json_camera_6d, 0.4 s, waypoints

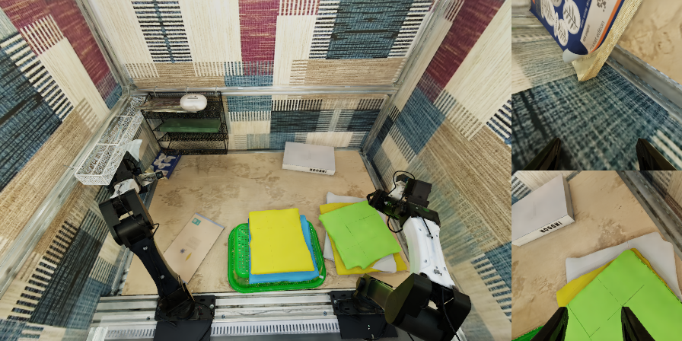R 453 112 814, -1 -7 100, 87 49 5, 50. L -548 46 1008, -32 -5 95, 25 96 14, 69. Camera 890, -1 -63 -77
{"right": {"position": [0.453, 0.112, 0.814], "rotation": [0.493, -0.868, -0.059, 0.870, 0.491, 0.047], "gripper": 0.050}, "left": {"position": [-0.548, 0.046, 1.008], "rotation": [0.913, -0.285, 0.293, 0.255, 0.957, 0.137], "gripper": 0.069}}

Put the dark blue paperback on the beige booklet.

{"right": {"position": [0.453, 0.112, 0.814], "rotation": [0.493, -0.868, -0.060, 0.870, 0.491, 0.046], "gripper": 0.051}, "left": {"position": [-0.520, 0.029, 1.023], "rotation": [0.951, -0.243, 0.192, 0.218, 0.965, 0.144], "gripper": 0.070}}
